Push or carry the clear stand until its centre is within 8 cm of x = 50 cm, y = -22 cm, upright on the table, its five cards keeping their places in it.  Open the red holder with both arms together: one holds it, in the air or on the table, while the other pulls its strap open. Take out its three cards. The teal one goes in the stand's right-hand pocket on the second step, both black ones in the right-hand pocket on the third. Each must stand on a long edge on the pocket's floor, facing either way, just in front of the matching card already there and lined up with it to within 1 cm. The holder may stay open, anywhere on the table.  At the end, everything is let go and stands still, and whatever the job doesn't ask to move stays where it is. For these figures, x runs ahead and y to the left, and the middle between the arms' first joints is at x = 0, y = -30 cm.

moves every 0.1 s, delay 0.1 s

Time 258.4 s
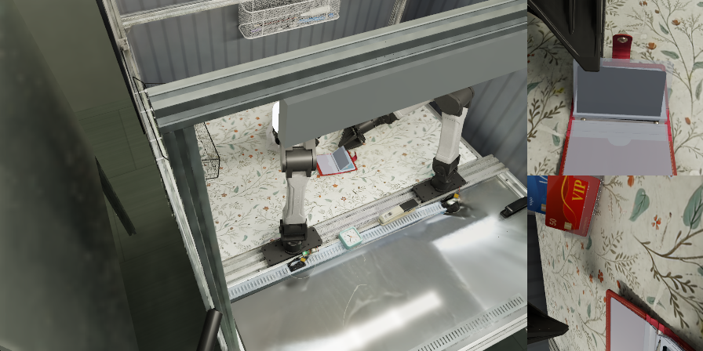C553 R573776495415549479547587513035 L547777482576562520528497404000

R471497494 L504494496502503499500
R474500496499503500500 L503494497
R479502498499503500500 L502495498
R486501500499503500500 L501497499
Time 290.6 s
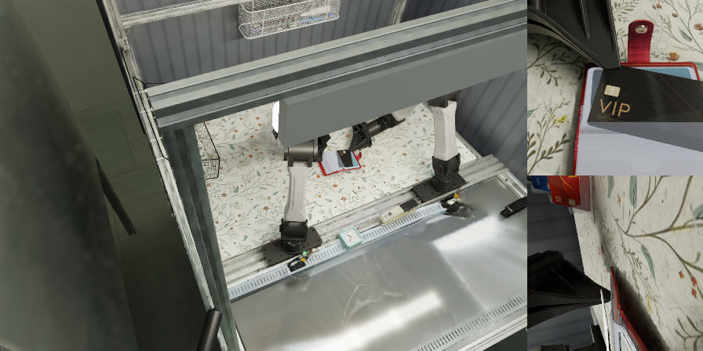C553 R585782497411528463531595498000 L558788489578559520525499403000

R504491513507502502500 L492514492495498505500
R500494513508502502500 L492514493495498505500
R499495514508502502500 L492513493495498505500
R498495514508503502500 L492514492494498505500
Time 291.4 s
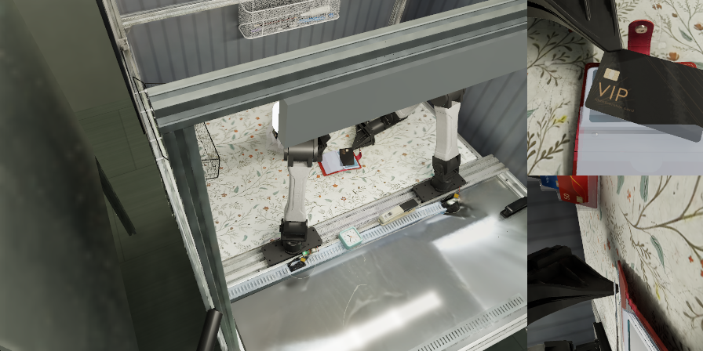C553 R587779498411527464529596500000 L558788489578559520525499403000

R497501507504501500500 L492514492495498505500
R498502502 L492514493495498505500
R499502501 L492514492495498505500
L492514492495498505500
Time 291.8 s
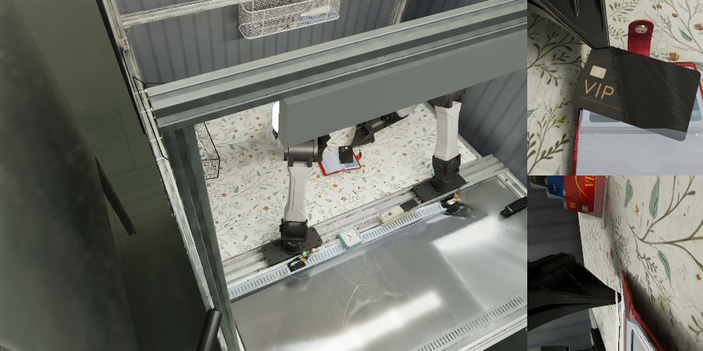C553 R586779500410528467529596503000 L558788489578559520525499403000

L492514492495498505500
L492514492495498505500
R500501498 L492514492495498505500
R500501498 L492514492495498505500
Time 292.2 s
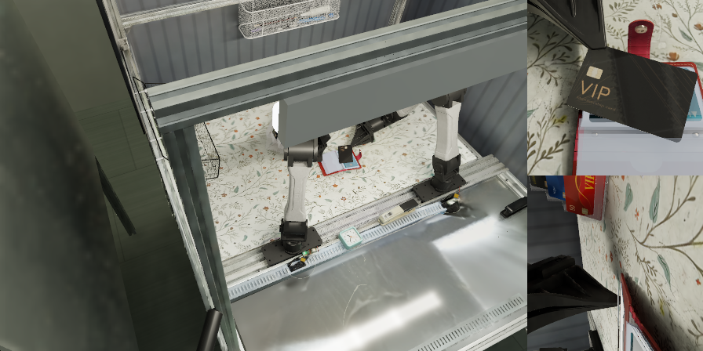C553 R586779501410528467529596504000 L558788489578559520525499403000

L492514493495498505500
L492514492495498505500
L492514492495498505500
L492514492495498505500
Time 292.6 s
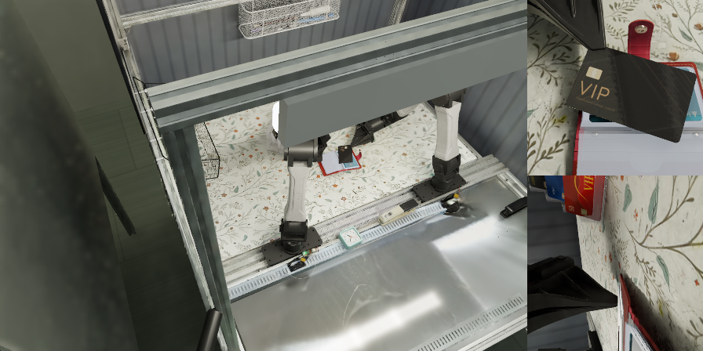C553 R586779501410529467529596504000 L558788489578559520525499403000

R502500501 L492514492495498505500
R504500503 L492514492495498505500
R505499505 L492514492495498505500
R505499506 L492514492495498505500
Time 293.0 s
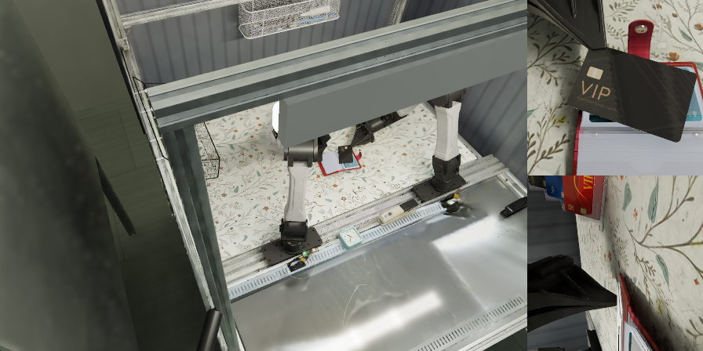C553 R586779501410529467529596505000 L558788489578559520525499403000

R506499506 L492514492495498505500
R506499505 L492514493495498505500
R507499504497499500500 L492514492495498505500
R507499504497499500500 L492514492495498505500
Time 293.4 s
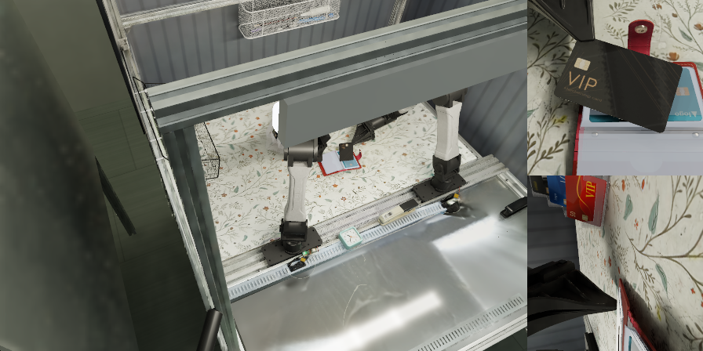C553 R587778504410530468529595506000 L558788489578559520525499403000

R506500501496499500500 L492514492495498505500
R504501498495499500500 L492514492495498505500
R503502496495499501500 L492514492495498505500
R502502496495499501500 L492514492495498505500
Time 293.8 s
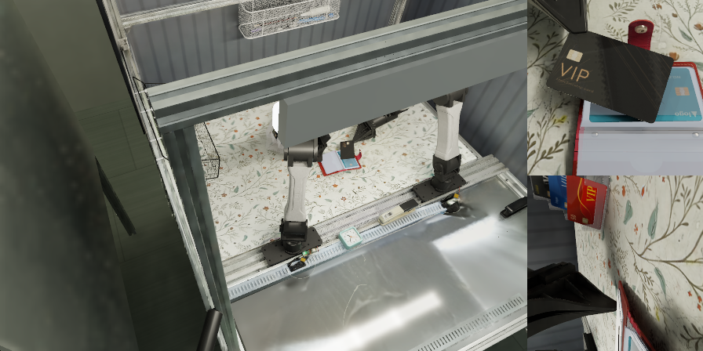C553 R588778505410531468530595507000 L558788489578559520525499403000

R502502497496499501500 L492514492495498505500
R502502497496499501500 L492514492495498505500
R502502498496500501500 L492514492494498505500
L492514492495498505500
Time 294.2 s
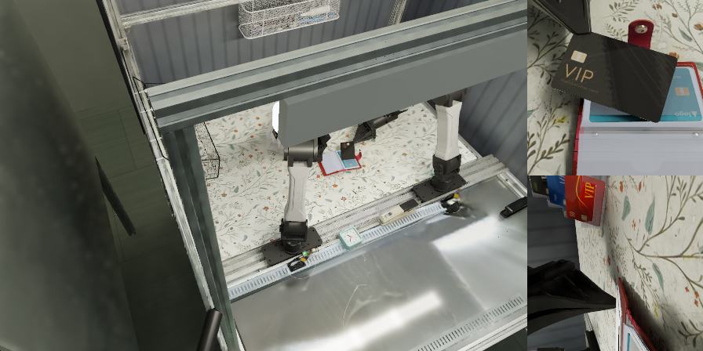C553 R588778505410530467530595505000 L558788489578559520525499403000

L492514492495498505500
L492514493495498505500
L492514492494498505500
L492514492495498505500
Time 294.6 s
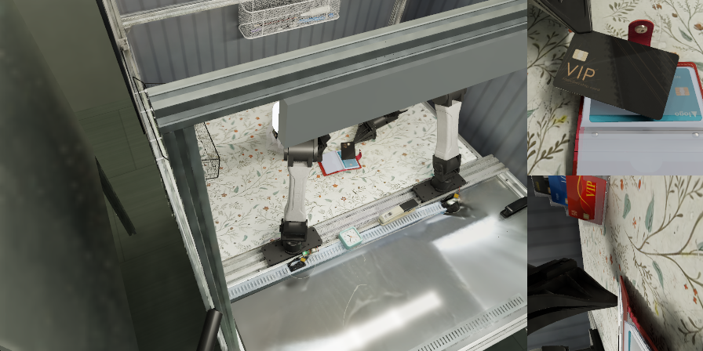C553 R589778505410528467528596504000 L558788489578559520525499403000

L492514493495498505500
L492514493495498505500
L492514493495498505500
R500501498 L492514492495498505500
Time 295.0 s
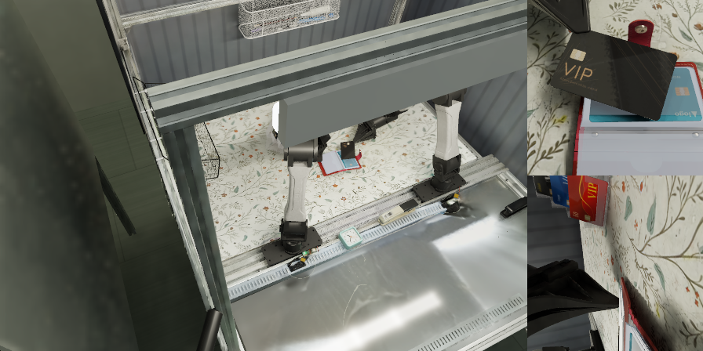C553 R589778505410528467528596504000 L558788489578559520525499403000

R501501498 L492514492495498505500
R501501498 L496509495496499503500
L499505498498500500500
R499494500502500500500 L499505498
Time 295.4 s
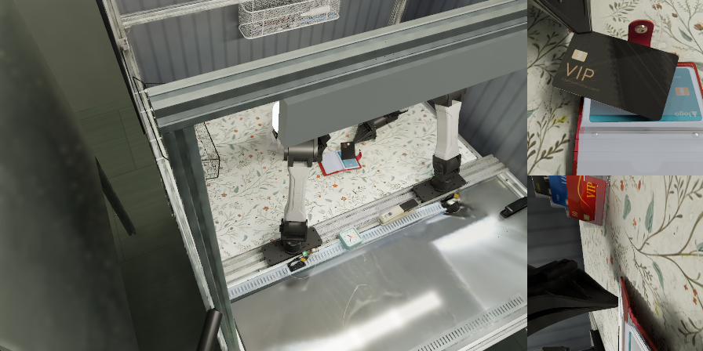C553 R589778505410528467528596503000 L558788489578559520525499403000

R499488502505500502500 L499506498
R498483503507500503500 L499499500500500501500
R498477504509500504500 L499493501502500501500
R497474505510500504500 L499487503504500501500
R497473505510500504500 L499481505506500501500
R498480503508500503500 L499478505507500500500
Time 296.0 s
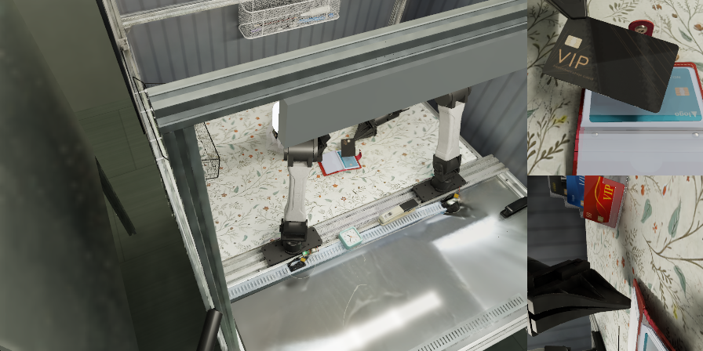C553 R588774505409527468526596509000 L558788489578559520525499403000

R498487502505500502500 L499476506507500500500
R499492502503500501500 L500473508508500499500
R499494501 L501471510509500499500
R499494501 L502470511510500498500
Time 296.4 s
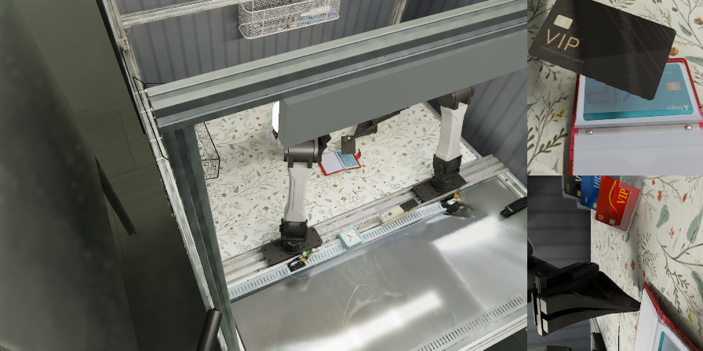C553 R588771506409527469524596512000 L557788488576561520526499404000

R499494501 L503470512510501497500
R499494501 L504470513510501496500
R499494501 L505469514511502496500
R499496501 L505470514511502496500
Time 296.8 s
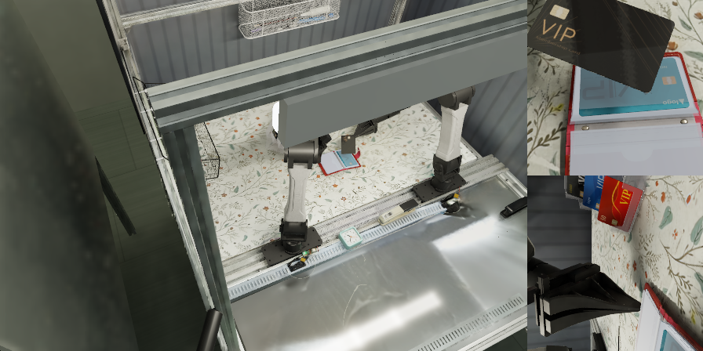C553 R588770506408526470523596513000 L556788488575562521527499404000

L505470514511501496500
L505471515510501496500
L505476514509501496500
L505483512507502496500
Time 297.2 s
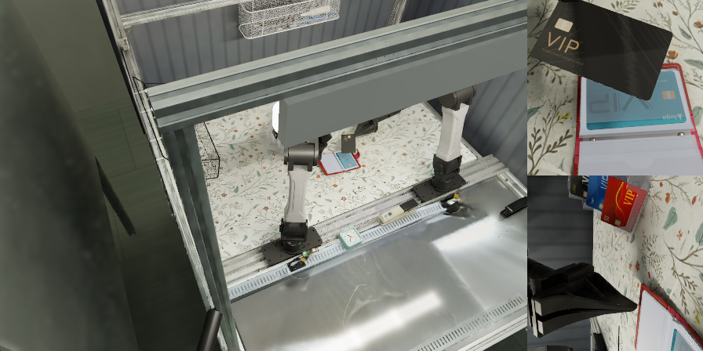C553 R588769506408526470523596513000 L556784489576561523527503404000

L504489510505501497500
L503492509504501498500
R499500502 L502495506503501498500
L501497504
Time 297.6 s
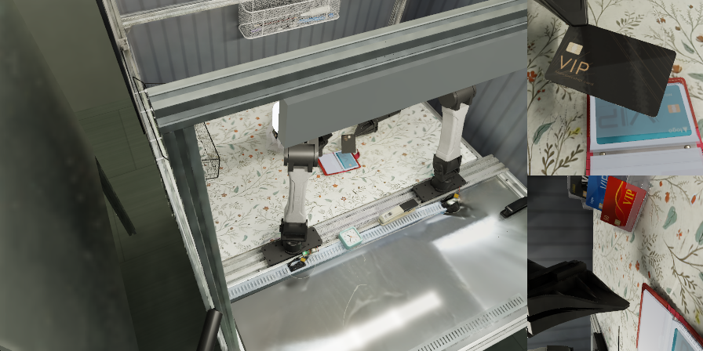C553 R588769506408526470523596513000 L557781491577558525526506404000

hold
hold
L500502499
L499502499
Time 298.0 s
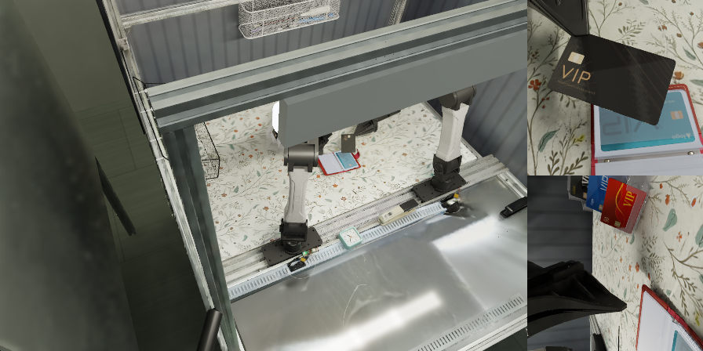C553 R588769506408527470524596514000 L558780492578557525525508404000

L499502499
L499502499
L500502499
L500502499
L500502499
L499502499
L499496492494496496514
L499490486488493490507
L498485480483490486509
L497481475480488483500
L499480470478488481511
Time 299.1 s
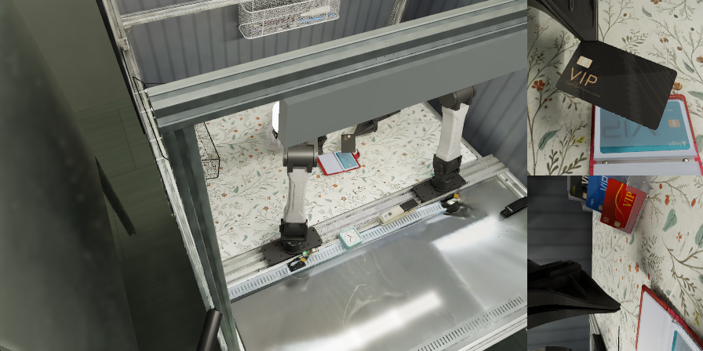C553 R588769506408527470524596514000 L557777490581553526531499405006

L501481468476489480500
L502481468476489480506
L501481469476489480505
R498492495499501502500 L501480469476489480508
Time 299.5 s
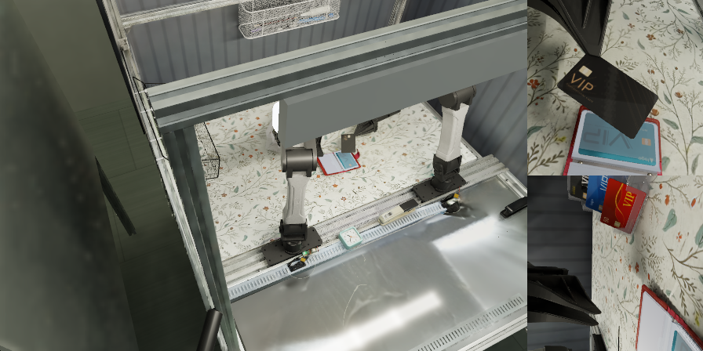C553 R588769506408527470524596514000 L556771484586543527540476411015

R495484490498502504500 L501479471477489480505
R494477485497502506500 L502478474477489480508
R493472482495502508500 L502478476478488480500
R492470483495503509500 L502478480478488479507
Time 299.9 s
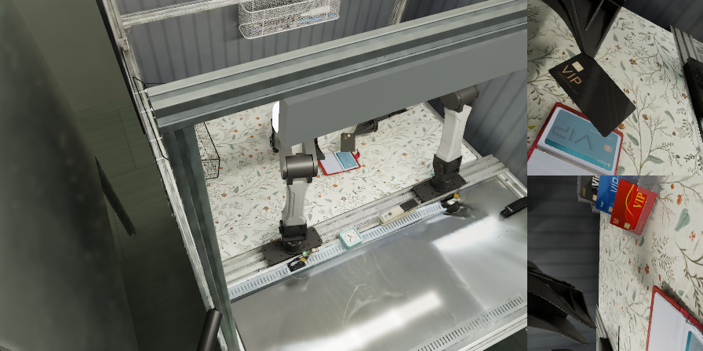C553 R586765504407523472520597512000 L556765475590532530543448426025

R492469483494503509500 L502478483479488479500
R492467483494502509500 L502478488479489480505
R491465483495502510500 L502477491480489480500
R492465484495503509500 L503476495480489480500
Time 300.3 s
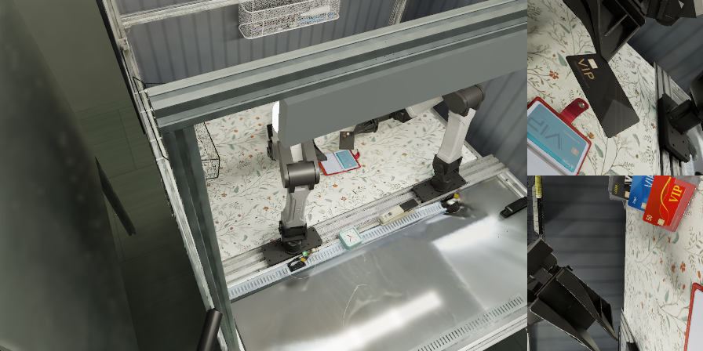C553 R584758500405515474514599507000 L556761471591523535540429442028

R493467483495504509500 L503477497480489480500
R493467483495504509500 L503476501480489480500
R494469484495504508500 L502476503482489481500
R496476488495503506500 L501479503487491486500
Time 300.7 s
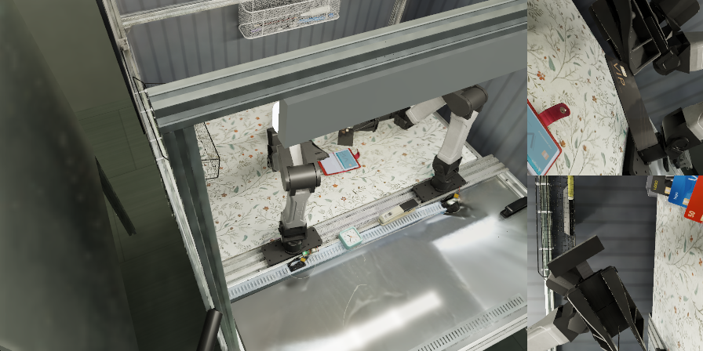C553 R581750495403506476506600503000 L557756470590514541531413461029

R499484493497502504500 L501481504486490486505
R501493495497502502500 L501483506483489485505
R502498495 L501485505481488483505
R503501494 L501487506482488484500
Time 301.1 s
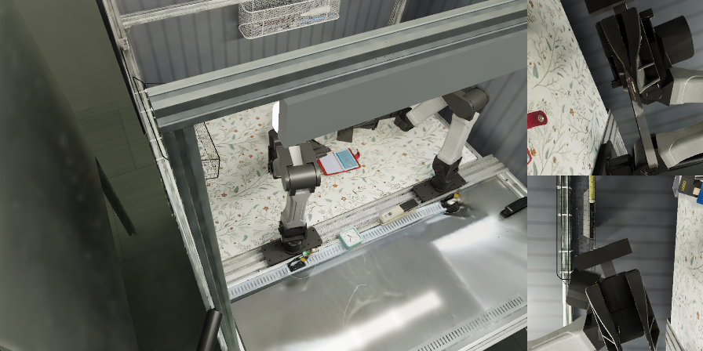C553 R580744494402501478501600501000 L558750470588507547521406475033

R503501494 L501489506483489485500
R503502494 L501489506484490486500
R502501495 L502491505485490487500
R501500496 L503492504485490487500
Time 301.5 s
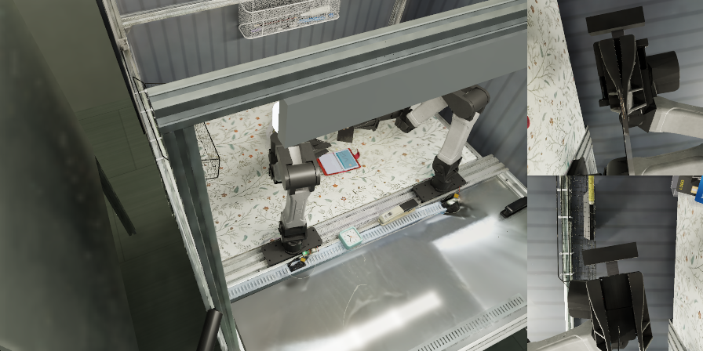C553 R580745493402501479501600499000 L558746472585503553510401489034

R501499498 L502495503487492489500
L501496502491494492500
L500497502495496495500
L500500500496497497500
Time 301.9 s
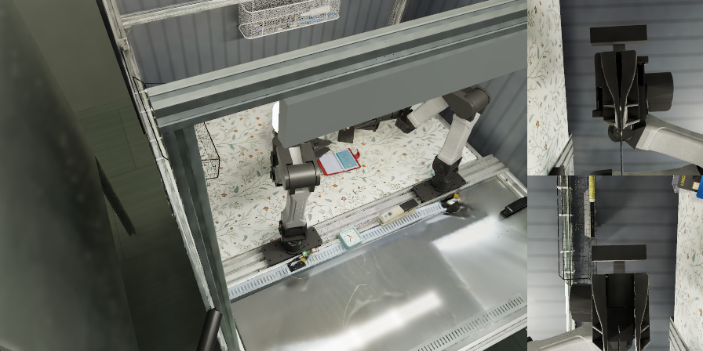C553 R580744492402501479501600499000 L558744473582501558502400499034

L500501499497498498500
L500502499497498498500
L501502499498498499500
hold
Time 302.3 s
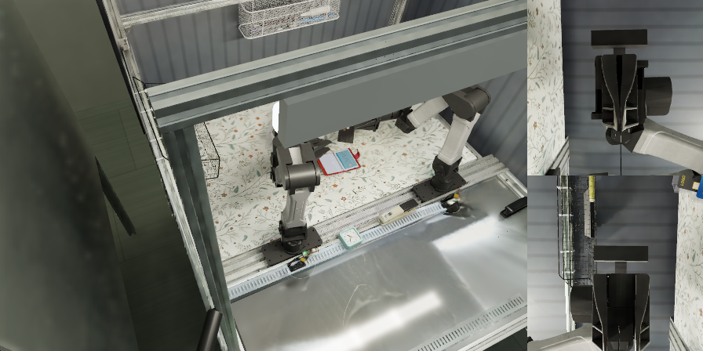C553 R580744492402501479501600499000 L558744473581501559500400502034

hold
hold
hold
hold
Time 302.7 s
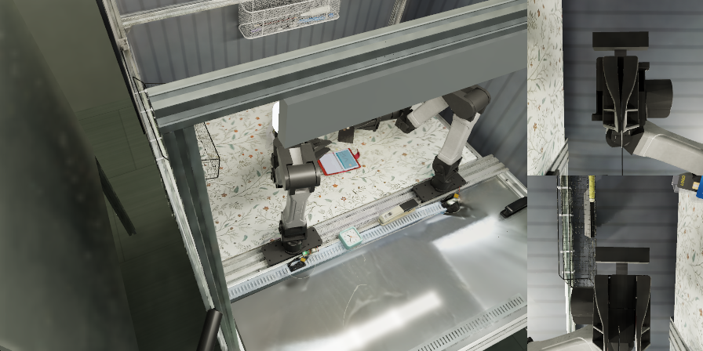C553 R580744492402501479501600499000 L558744473580501560500400502034

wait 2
L505500504
L511499508
L516499512
L516499516
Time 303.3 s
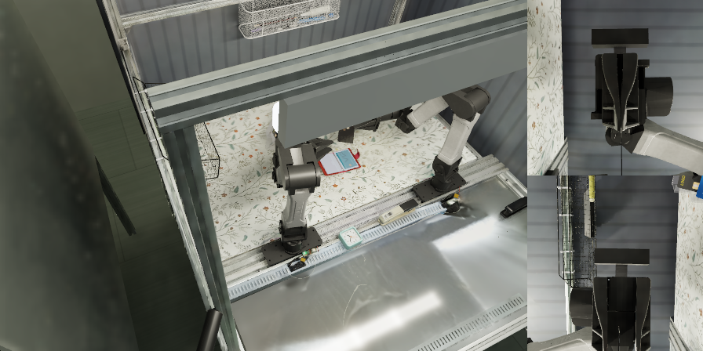C553 R580744492402501479501600499000 L562744473581501559500400502034

L509499517
L507501517499498500495
L507501516498498500495
L509502516
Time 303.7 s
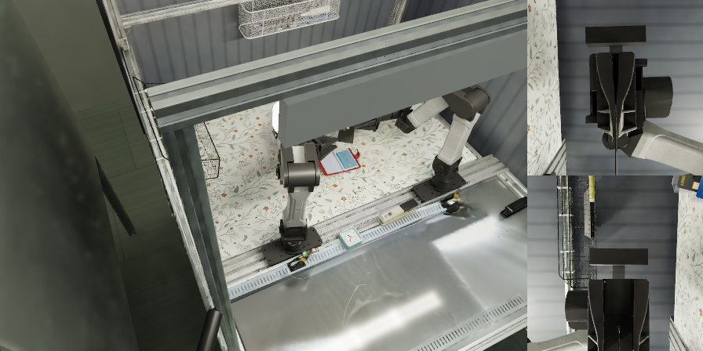C553 R580744492402501479501600499000 L565743475581501559500400501029

L506502513
L504503513
L504504512
L507504513
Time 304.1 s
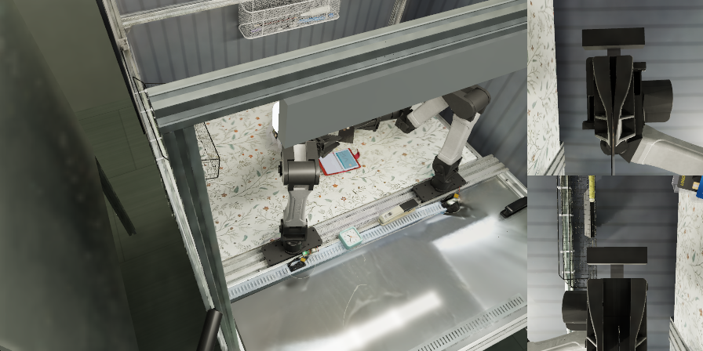C553 R580744492402501479501600499000 L567742478580501559500400500028

L507504512
L506504512
L503503511
L502503509
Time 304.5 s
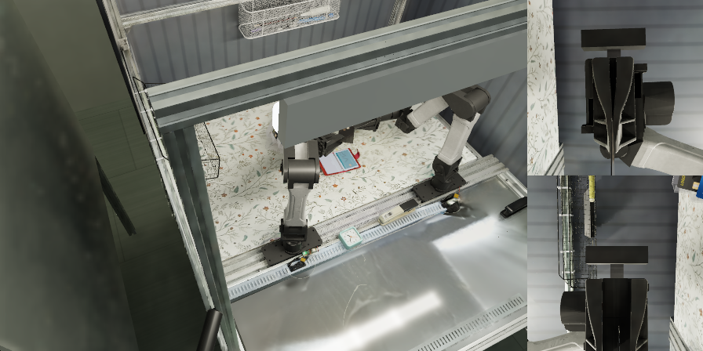C553 R580744492402501479501600499000 L570742479580501559501400500028

L501504508
L501505507
L500504507
L500504506
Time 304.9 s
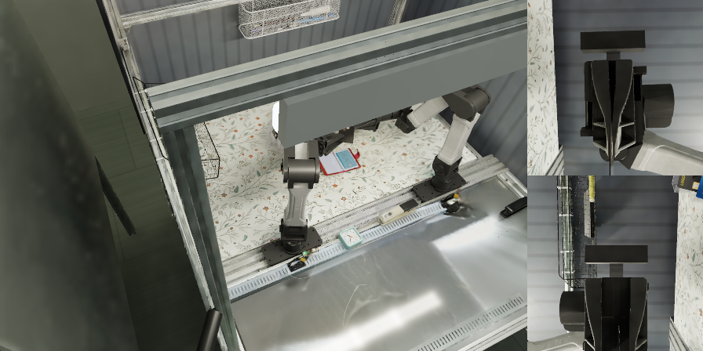C553 R580744492402501479501600499000 L570742479580501560501400501028

L500504505
L500503503
L500502502
hold
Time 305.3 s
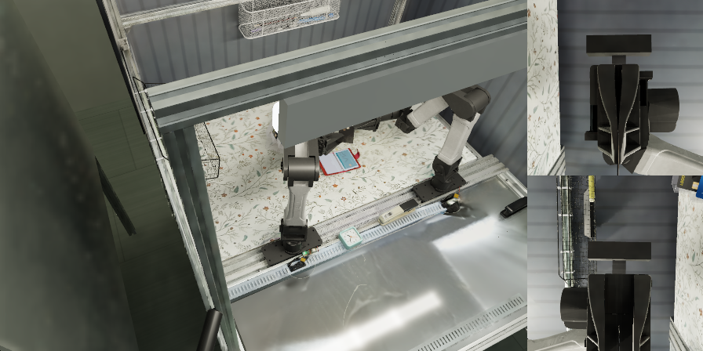C553 R580744492402501479501600499000 L570743481580502560501400503028

hold
hold
hold
L500499499501500500472
L500499500501500500472
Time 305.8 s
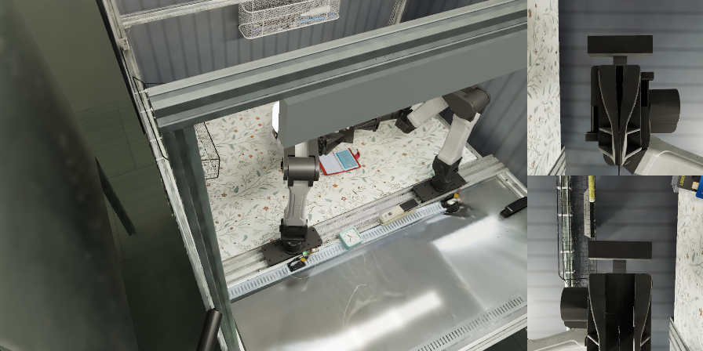C553 R580744492402501479501600499000 L570743481580502560501400503022

L500500500500500500485
hold
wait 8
R500500500500500500520
R500500500500500500520
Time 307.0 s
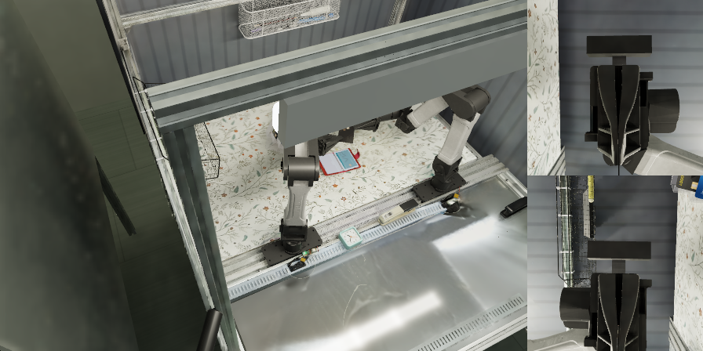C553 R580744492402501479501600499001 L570743481580502560501400503000

R500500500500500500517
hold
hold
hold
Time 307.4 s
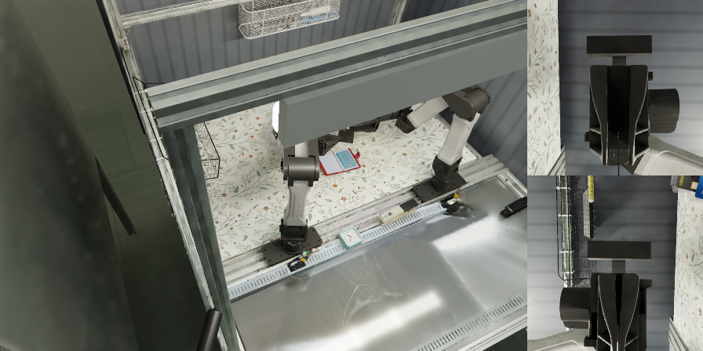C553 R581745492402501479501600499020 L570743481580502560501400503000

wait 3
R509500502
R516500504
R520500504
R516497502
R513496499502497501500
R512497497502497501500
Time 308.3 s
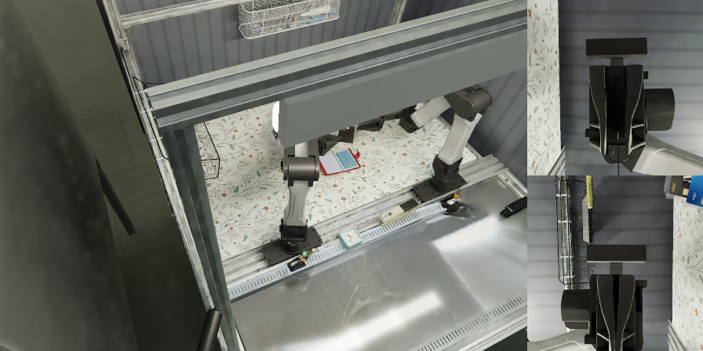C553 R585745494402501480502600498020 L570743481580502560501400503000

R513498499
R513498499
R512497499
R511498498
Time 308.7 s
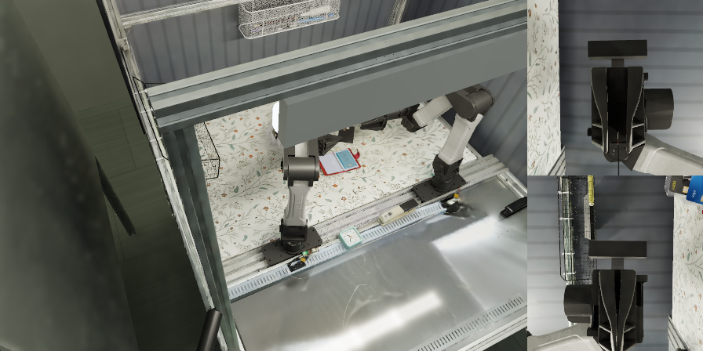C553 R588745495402501480502600498020 L570743481580502560501400503000

R511498498
R508499498
R505498498
R503498497
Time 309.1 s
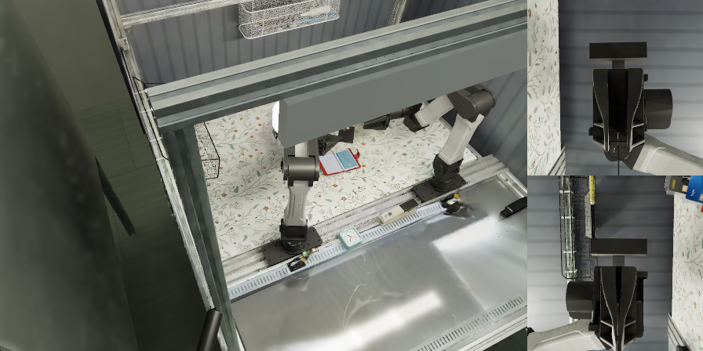C553 R590745495402501479501600498020 L570743481580502560501400503000

R503498498
R503498498
R502498498
R502499499
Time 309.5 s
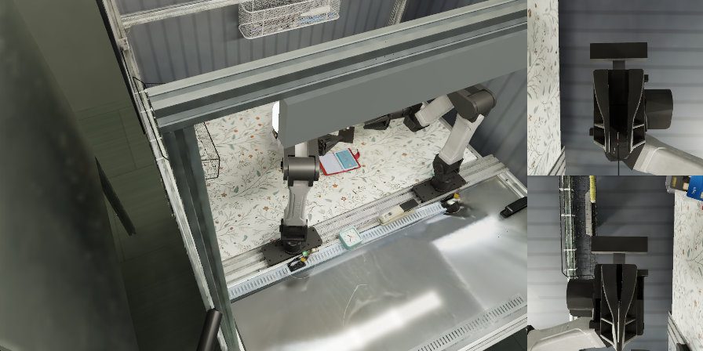C553 R591744495402501479501600498020 L570743481580502560501400503000

hold
hold
hold
hold
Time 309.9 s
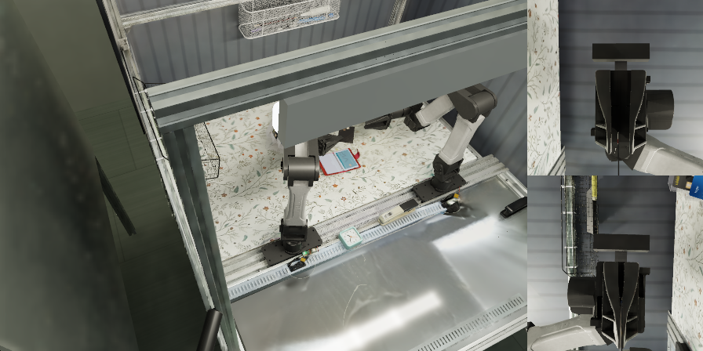C553 R591744495402501478501600500020 L570743481580502560501400503000

hold
R499512503501500494500 L492497508503500507500
R499524506502500489500 L484495516506500515500
R498532510504501485500 L478492523509500521500
R498537513505501483500 L473490523511501524500
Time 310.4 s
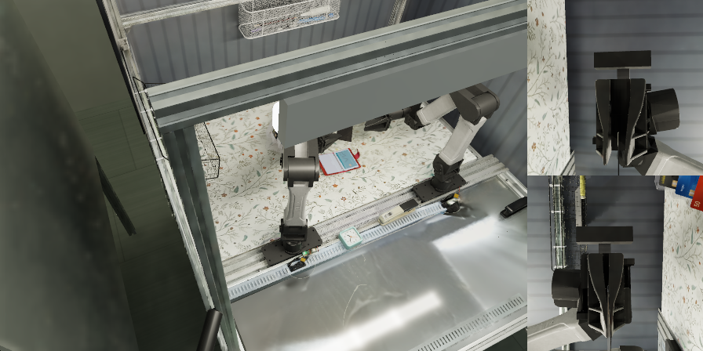C553 R591747495403506478506600501020 L568743485579507561508400501000

R499543512504502480506 L474497519509502525500
R500546511504502479506 L475504516506502526500
R500549511504502478506 L475507514505502526500
R500550511504502477500 L474506515505502527500
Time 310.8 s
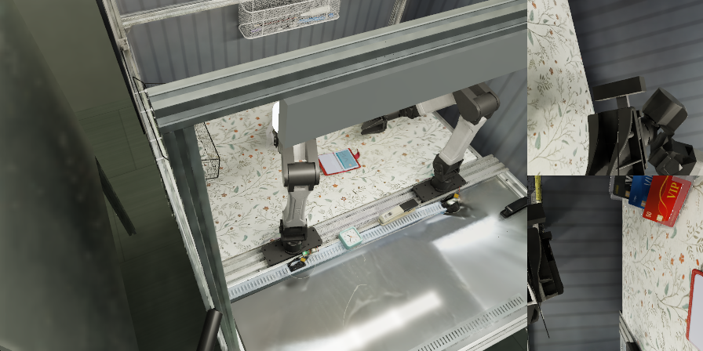C553 R591757499405522479521597507027 L560738495576517563531406488000

R500548511505502478500 L472506517506501527500
R500546513506501478500 L470510520506500527500
R499533509505501484500 L469516521505499527500
R498521507504500489500 L467518522504499527500
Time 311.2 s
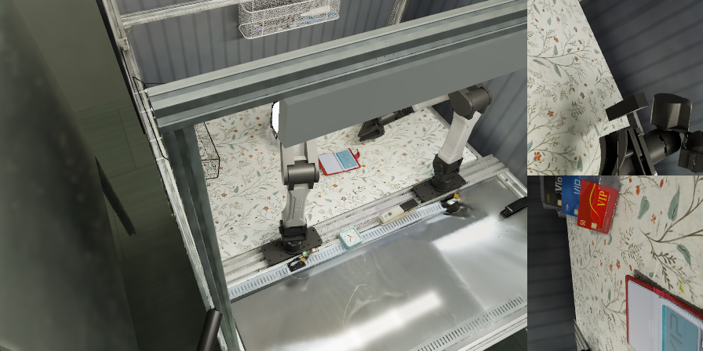C553 R592769501411541481540591509027 L553735503570529565554419478000

R498511505503500494500 L466516523505499527500
R497507505503500496500 L465513525506499527500
R496505506503500497500 L464513526507499527500
R496504506502500498500 L463514527507499527500
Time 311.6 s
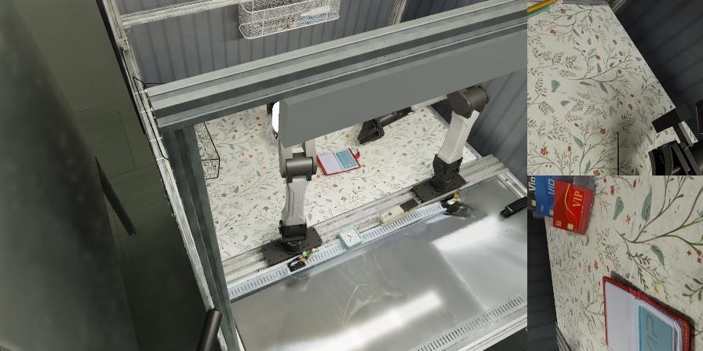C553 R592773502413547482545588510027 L543737512560542568574439472000

R496503505 L461515528507499527500
R498502503 L460515529508499528500
L459515530508499528500
L459514530509499528500
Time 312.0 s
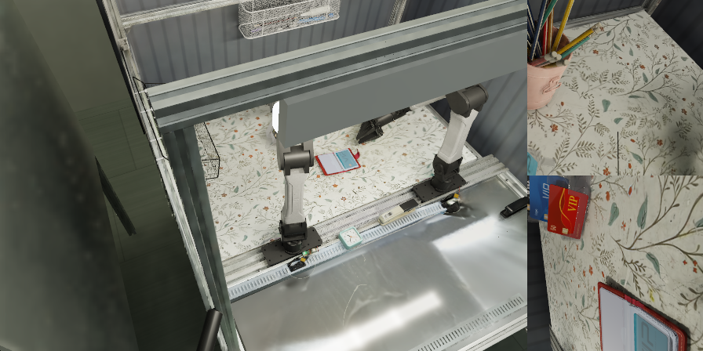C553 R591774503414548482547588511027 L535740521550548572585459468000

L461515529508499526500
L465515526506499523500
L472513519504499517500
L479514512501499511500
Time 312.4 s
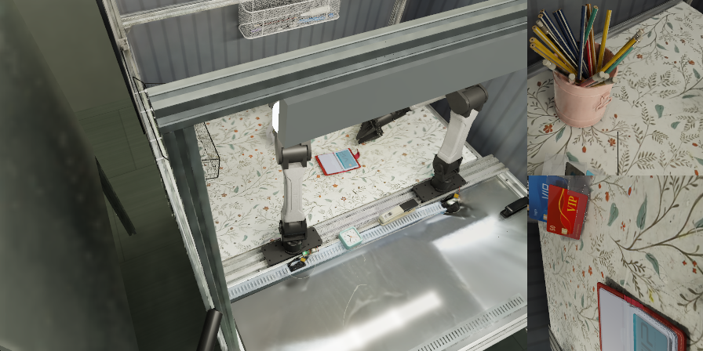C553 R591774503414548483547588512027 L526744530537553576592484465000

L485516507499499507500
L489513505499499504500
L491513504498499503500
L493512503
